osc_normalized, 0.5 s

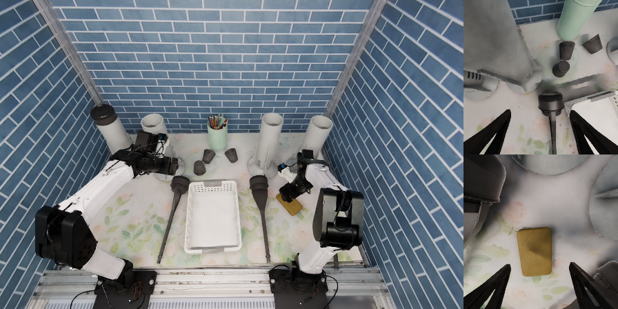R 324 -336 66, 15 5 -99, 54 -84 4, 88. L 392 199 185, 55 -15 -82, -22 -97 3, 91. Camera -128 -57 881, 64 -2 -77, -1 -100 1

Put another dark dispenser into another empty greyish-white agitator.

[0.001, 0.007, 0.001, 0.002, 0.000, 0.003, -0.90, 0.025, -0.113, -0.317, -0.041, 0.253, 0.040, -1.00]
